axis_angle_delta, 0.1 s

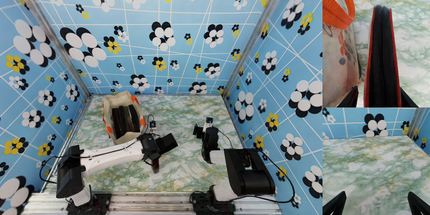R 390 -323 82, 92 -14 -36, -15 -99 1, 93. L 257 -8 136, 61 8 -79, 9 -100 -3, 55. Camera -46 -52 798, 64 0 -77, 0 -100 0

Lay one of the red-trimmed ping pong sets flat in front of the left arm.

left position: 0.2 -0.5 -1.2; rotation: -0.61 0.51 -0.61 0.8; gripper: 4.6
